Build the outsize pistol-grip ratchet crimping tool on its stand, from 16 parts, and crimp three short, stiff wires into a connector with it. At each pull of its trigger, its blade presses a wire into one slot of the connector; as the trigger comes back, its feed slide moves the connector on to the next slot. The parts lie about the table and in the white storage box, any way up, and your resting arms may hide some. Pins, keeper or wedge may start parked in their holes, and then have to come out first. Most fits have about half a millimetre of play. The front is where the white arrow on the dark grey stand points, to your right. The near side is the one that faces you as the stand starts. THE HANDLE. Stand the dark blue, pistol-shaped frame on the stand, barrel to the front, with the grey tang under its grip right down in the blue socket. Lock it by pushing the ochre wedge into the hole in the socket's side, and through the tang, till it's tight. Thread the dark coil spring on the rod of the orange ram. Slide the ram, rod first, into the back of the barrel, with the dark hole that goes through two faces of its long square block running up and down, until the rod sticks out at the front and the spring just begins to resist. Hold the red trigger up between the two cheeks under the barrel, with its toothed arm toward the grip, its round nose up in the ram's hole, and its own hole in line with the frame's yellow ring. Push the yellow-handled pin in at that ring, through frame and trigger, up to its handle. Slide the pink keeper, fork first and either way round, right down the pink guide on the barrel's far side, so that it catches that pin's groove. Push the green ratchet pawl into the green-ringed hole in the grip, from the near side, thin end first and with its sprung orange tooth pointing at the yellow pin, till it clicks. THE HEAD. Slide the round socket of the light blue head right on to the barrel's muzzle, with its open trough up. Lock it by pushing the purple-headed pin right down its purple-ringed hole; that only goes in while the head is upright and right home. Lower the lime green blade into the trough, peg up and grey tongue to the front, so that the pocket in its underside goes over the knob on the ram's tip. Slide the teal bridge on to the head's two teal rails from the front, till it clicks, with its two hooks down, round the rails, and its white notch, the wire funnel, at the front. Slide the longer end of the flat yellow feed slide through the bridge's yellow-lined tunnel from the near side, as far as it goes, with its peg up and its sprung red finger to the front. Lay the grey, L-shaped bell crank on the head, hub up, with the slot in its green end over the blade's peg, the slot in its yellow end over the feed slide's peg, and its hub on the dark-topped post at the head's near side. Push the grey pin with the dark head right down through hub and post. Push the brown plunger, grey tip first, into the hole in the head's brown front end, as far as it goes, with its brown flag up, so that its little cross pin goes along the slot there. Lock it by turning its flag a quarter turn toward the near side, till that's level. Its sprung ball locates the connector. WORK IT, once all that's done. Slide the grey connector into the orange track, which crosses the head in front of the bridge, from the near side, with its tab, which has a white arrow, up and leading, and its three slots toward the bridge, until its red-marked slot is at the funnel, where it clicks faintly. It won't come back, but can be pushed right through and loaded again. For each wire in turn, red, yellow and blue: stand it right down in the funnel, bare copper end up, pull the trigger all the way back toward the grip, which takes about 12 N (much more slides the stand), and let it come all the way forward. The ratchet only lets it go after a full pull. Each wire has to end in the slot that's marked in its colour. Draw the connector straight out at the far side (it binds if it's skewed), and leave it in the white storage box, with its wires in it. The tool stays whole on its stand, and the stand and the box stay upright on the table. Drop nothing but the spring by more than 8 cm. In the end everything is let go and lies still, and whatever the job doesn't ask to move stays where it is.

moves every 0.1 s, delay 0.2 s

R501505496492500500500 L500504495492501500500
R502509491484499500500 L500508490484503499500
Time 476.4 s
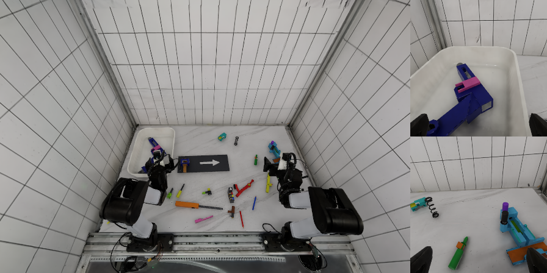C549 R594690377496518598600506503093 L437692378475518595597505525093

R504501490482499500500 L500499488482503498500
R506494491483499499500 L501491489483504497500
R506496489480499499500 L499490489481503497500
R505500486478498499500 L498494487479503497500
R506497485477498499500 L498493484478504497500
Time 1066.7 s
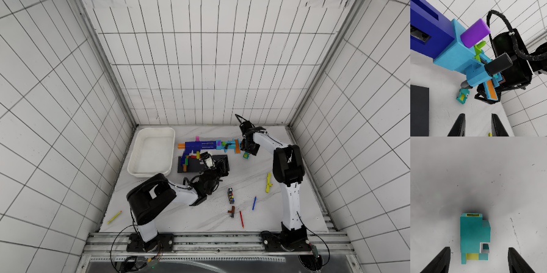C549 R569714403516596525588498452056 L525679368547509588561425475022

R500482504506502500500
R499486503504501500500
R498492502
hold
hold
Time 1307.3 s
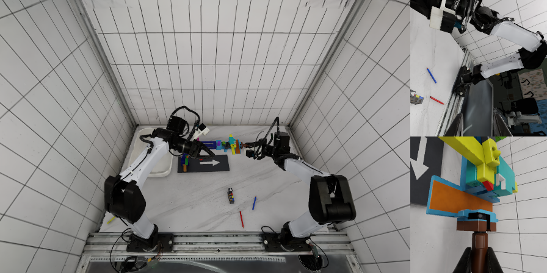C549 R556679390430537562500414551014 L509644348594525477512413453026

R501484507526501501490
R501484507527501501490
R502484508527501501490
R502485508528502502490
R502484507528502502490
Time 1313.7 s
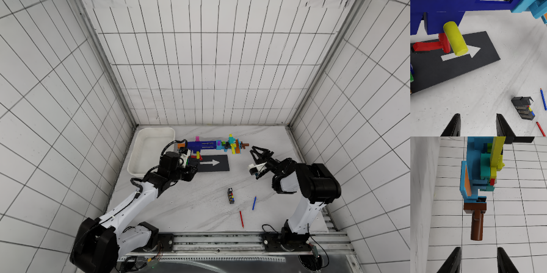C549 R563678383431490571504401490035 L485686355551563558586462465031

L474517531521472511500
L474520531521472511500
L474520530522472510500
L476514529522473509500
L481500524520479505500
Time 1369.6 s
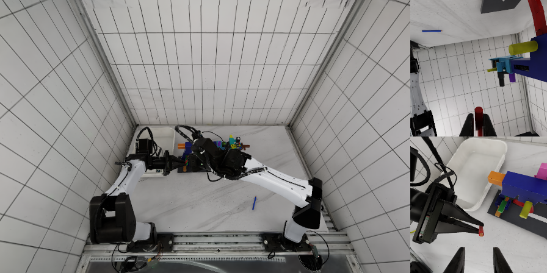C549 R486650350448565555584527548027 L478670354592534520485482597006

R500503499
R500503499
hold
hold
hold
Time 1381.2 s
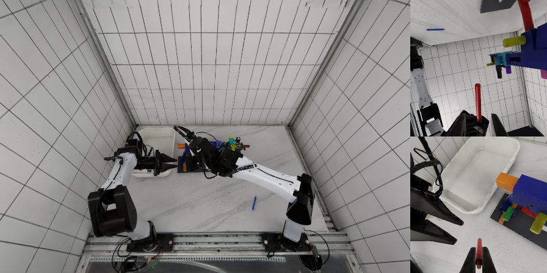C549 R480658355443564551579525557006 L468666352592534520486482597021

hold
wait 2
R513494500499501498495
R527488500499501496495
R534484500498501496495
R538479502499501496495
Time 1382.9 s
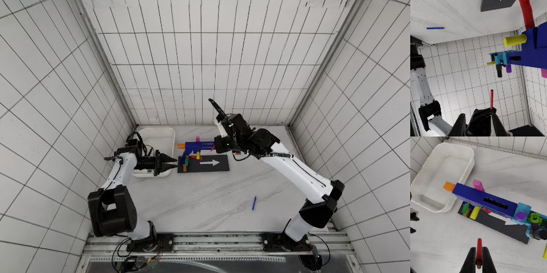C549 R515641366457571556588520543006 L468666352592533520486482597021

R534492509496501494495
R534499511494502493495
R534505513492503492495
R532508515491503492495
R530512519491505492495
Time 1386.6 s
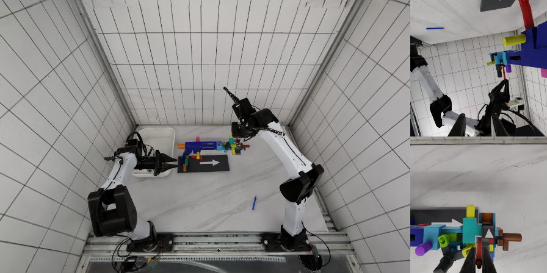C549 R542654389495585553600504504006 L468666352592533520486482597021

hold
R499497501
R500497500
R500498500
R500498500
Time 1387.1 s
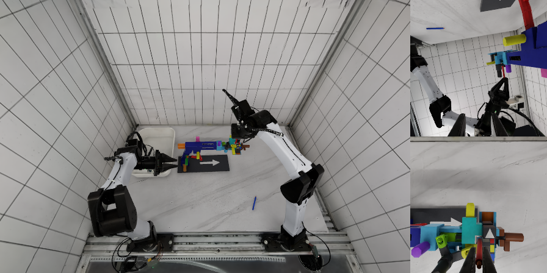C549 R541655388495585552600504504006 L468666352592533520486482597021

hold
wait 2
R500502500499501500495
R500503500
R500504500
R500504500
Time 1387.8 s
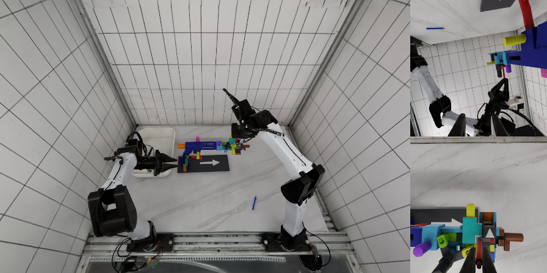C549 R541655388495585553600504503006 L468666352592533520486482597021

R501504501
R502503501
R501503501
R500503501
R500503501
R499504500
R499505501
R499506501
R500506501
R501506501
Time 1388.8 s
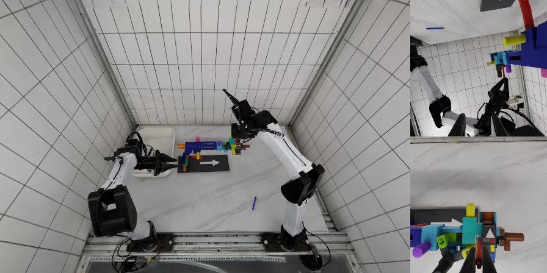C549 R541656388495585552600504503006 L468666352592533520486482597021

R501504501
hold
hold
hold
hold
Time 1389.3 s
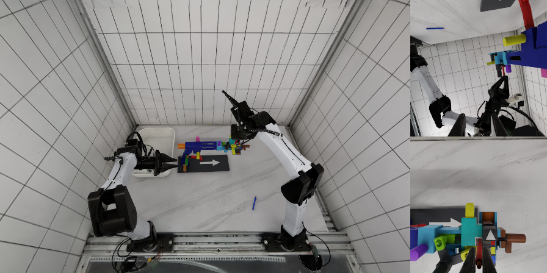C549 R541657389495585552600504503006 L468666352592533520486482597021

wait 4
R500503500
R498506499501499500495
R498505499
R499502500
R498499500
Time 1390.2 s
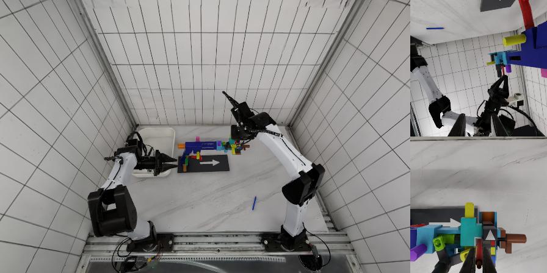C549 R542659388495585553600504503006 L468666352592533520486482597021

R498499500
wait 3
R499501500
R499502501
R499503500
R499502500
R500502500
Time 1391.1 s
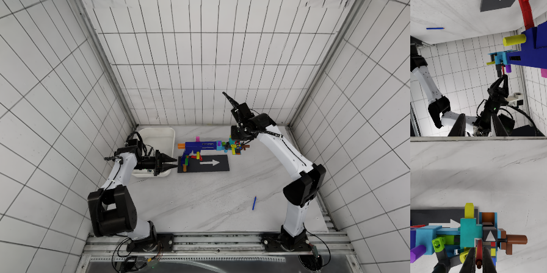C549 R541659388495585553600504503006 L468666352592533520486482597021

hold
R501502501
R501502502499500500495
R500502502
R499502502
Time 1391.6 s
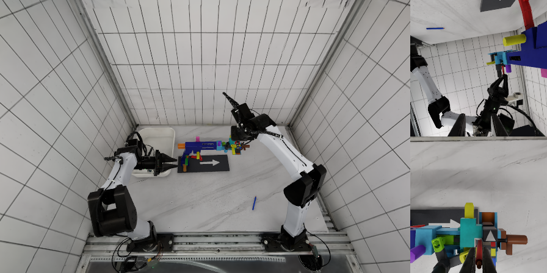C549 R541659388495584553600504503006 L468666352592533520486482597021

R498502501
R498502500
R498502500
R498503499
R500503500
R501503501
R501504501
R501505502
R501506501
R501506501
R501505501
R501502501
hold
R501501501
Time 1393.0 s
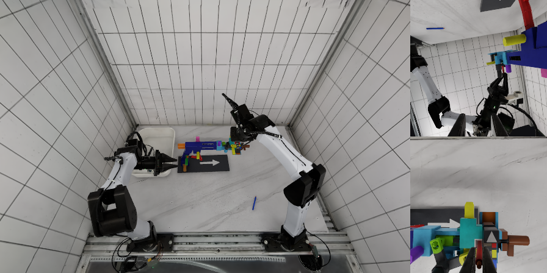C549 R541660388495585553600504503006 L468666352592533520486482597021

R501501501
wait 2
R500502500
R499503501
R499504501
R499505501
R499506501
R499506501
R499505501
R499504501
R500504500
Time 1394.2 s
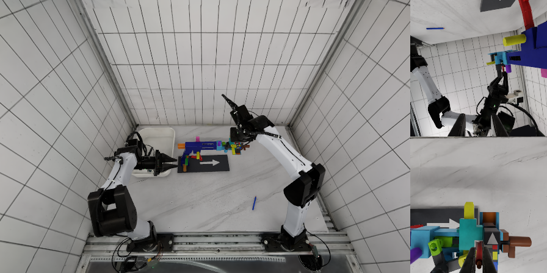C549 R541662389495585552600504503006 L468666352592533520486482597021

R500504500
R500502500
hold
hold
hold
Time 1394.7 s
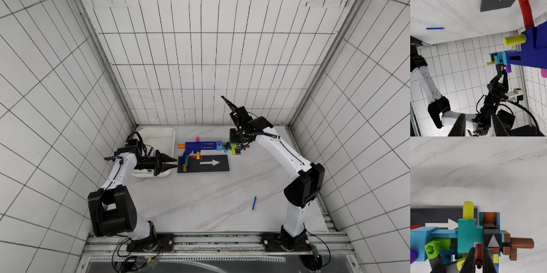C549 R541664389495585552600504503006 L468666352592533520486482597021

hold
R500500500
R500500500500500500521
R500500500500500500521
R500500500500500500515
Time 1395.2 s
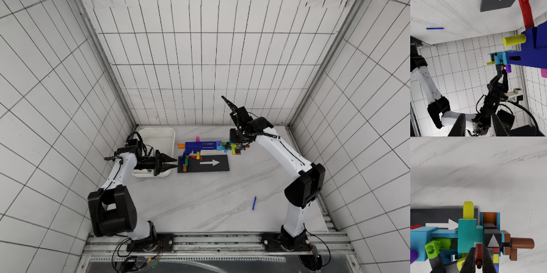C549 R541664389495585553600504504018 L468666352592533520486482597021

hold
hold
hold
hold
hold
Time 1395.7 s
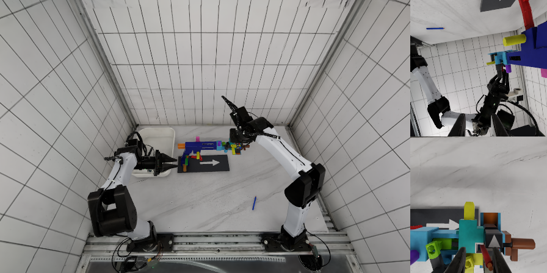C549 R541664389494585552600504504026 L468666352592533520486482597021

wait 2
R499484490500501501500
R496468481500502503500
R486460484503503512500
R475459490507504519500
R467471494506503524500
R459478501506503527500
R453486503504502529500
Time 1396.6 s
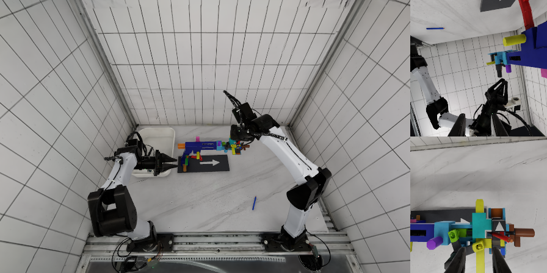C549 R536651385483580558598521501026 L468666352592533520486482597021

R450488503503502530500
R448487501502501532495
R448485499501500533495
R448484496500499534494
R447483494499498534500
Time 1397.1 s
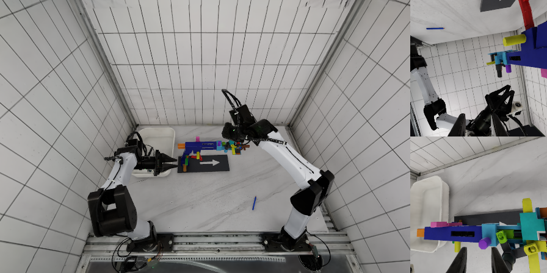C549 R521650384462571559588548498021 L468666352592533520486482597021

R447485490498497533495
R448485487497496533500
R450485483495494533500
R452483480495494533500
R455482477494492533500
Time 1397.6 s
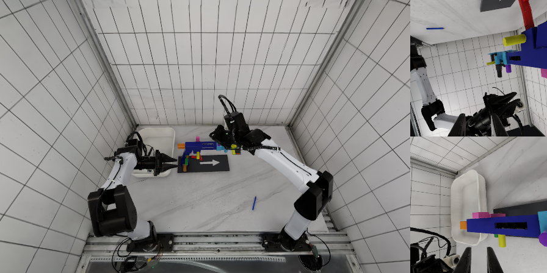C549 R504651379436556553563578494015 L468666352592533520486482597021

R457481473493491532500
R460481470492490531495
R462482466491489530495
R466485461489487529500
R469488458488486528500
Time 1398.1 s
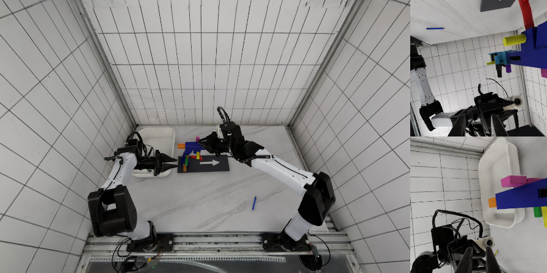C549 R492652369419540542538592488010 L468666352592533520486482597021

R478486470492489521500
R482491471493489518500
R484497470493489517500
R487503471493490514500
R489512472493490511500
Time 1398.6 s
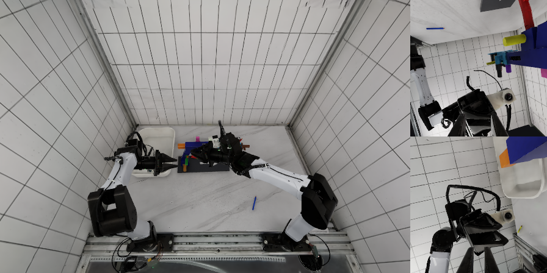C549 R485654358407525527519595477010 L468666352592533520486482597021

R492515477494491510500
R494525477493492508500
R494520482495493506500
R495524486496494506500
R498530489496495505500
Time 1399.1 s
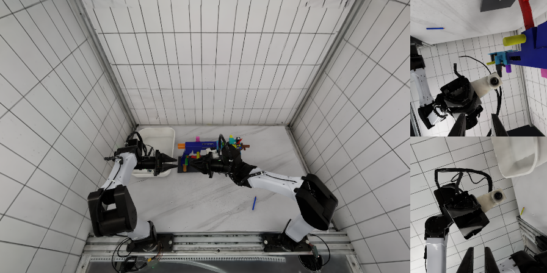C549 R484665348403520516514593467010 L468666352592533520486482597021

R501542489495495504500
R500533492496496502500
R502529501500498504495
R505526508504500506495
R507530511505501506500
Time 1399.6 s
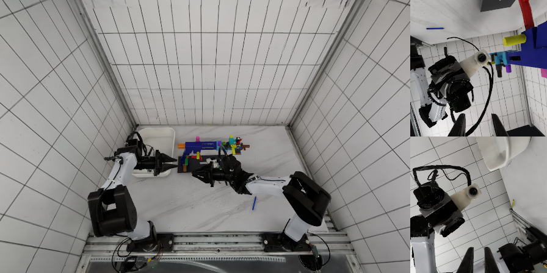C549 R486676345403520512514591462005 L468666352592533520486482597021

R510530522509503505500
R511521529514505507500
R512514534518506507500
R515516533520506506500
R518517532521507505500
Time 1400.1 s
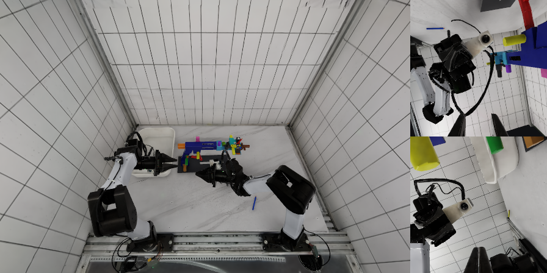C549 R491688354403514520507595468000 L468666352592533520486482597021

R520519532521507505500
R515513522516505504500
R515516518514505503500
R515518517512505502500
R519528521511506500500
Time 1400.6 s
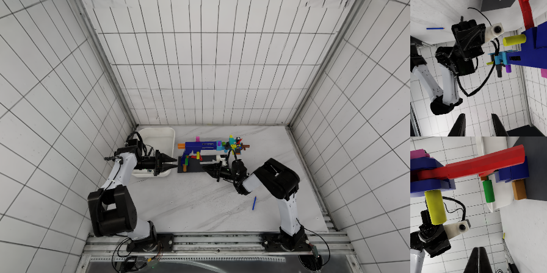C549 R498695365405506531501599484000 L468666352592533520486482597021

R517528519508506499500
R507517522510504501500
R496505524511502503500
R492501526512502503500
R495504522509502502500
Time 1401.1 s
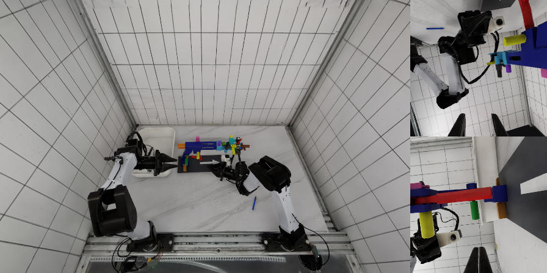C549 R503704373407503537500600492000 L468666352592533520486482597021

R495508516506501501500
R495510513504501500500
R494510511
R494510510
R494512509
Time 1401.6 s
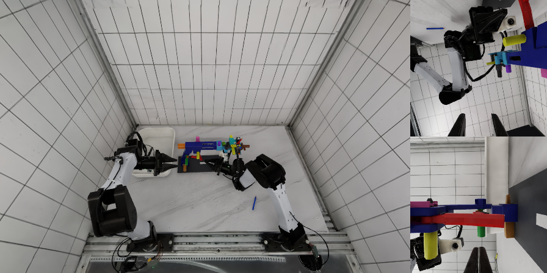C549 R500702380408497538497600500000 L468666352592533520486482597021

R494516509
R493518508
R495518506
R497517504
R499516503
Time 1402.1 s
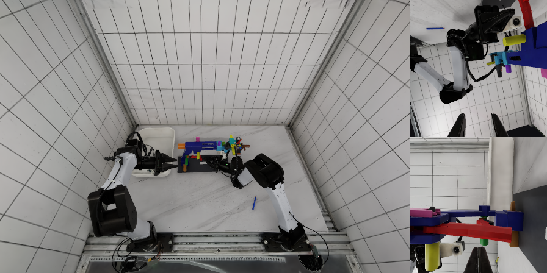C549 R498701383408496538496600501000 L468666352592533520486482597021

R498516503
R498515502
R499513502
R500507501
R500501501
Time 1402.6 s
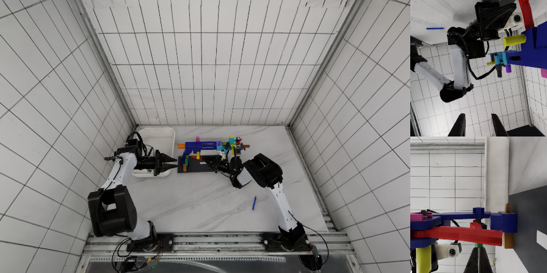C549 R498705383408499539498600500000 L468666352592533520486482597021

hold
hold
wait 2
R498500502
R496500504
R496501504
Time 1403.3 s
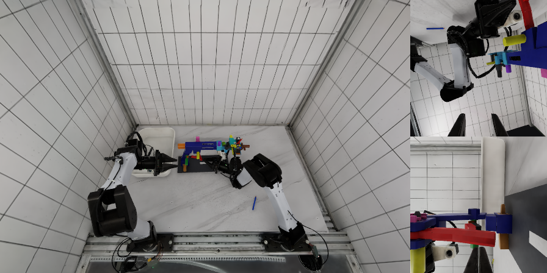C549 R498705384408498539498600501000 L468666352592533520486482597021

R497502502
R498503500
R499503499
R499503499
R499503499
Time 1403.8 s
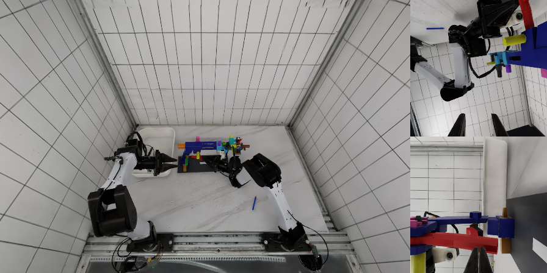C549 R497705385408498539498600501000 L468666352592533520486482597021

R499502499
R499501499
hold
hold
hold
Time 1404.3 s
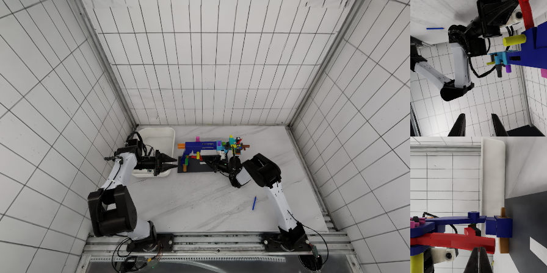C549 R497706385408498539498600501000 L468666352592533520486482597021

R498500499
R496500500
R494500501
R492500501
R491499500
R490499499
R489498499
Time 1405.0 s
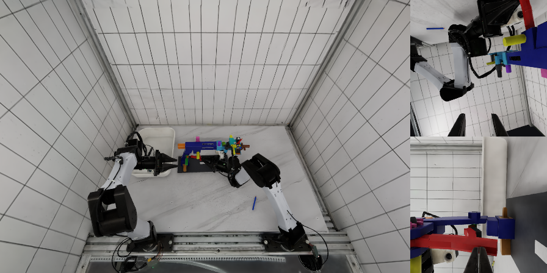C549 R494705385408498539498600501000 L468666352592533520486482597021

R488498499500499500500
R485497498
R483496497
R481495496
R479494495501498501500
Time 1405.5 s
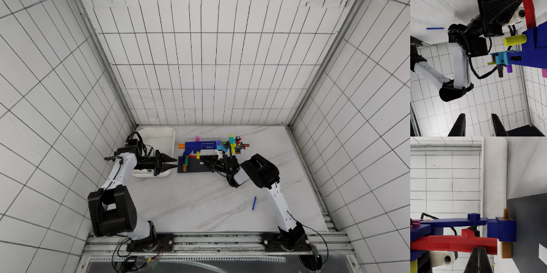C549 R493705385408498539498600500000 L468666352592533520486482597021

R479493495502498501500
R478492495502497502500
R476490494502497502500
R474489492502497502500
R472487491502496502500
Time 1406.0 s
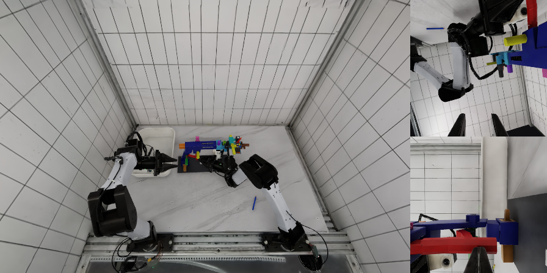C549 R490705385408498540498600500000 L468666352592533520486482597021

R470486490503496502500
R468484489503495503500
R467483488503495503500
R466481487504495503500
R465480486504494503500
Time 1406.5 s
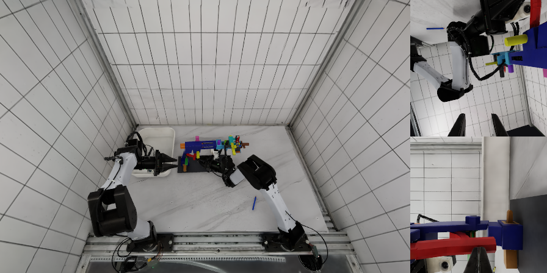C549 R486705385408498540498600500000 L468666352592533520486482597021

R468480486504494503500
R471481487504494503500
R474482487504495503500
R476483487504495503500
R477483487504495503500
